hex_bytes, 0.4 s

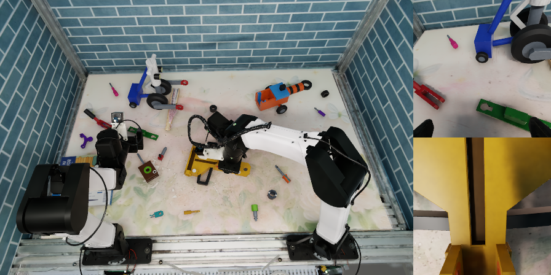R 61 790 356, -9 100 3, 23 -1 97, 34. L -297 753 482, -9 40 91, 99 11 5, 92. Camera 833, -1 86 51, 100 1 0

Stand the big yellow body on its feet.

8B887581288580249BC97800800800800800800000
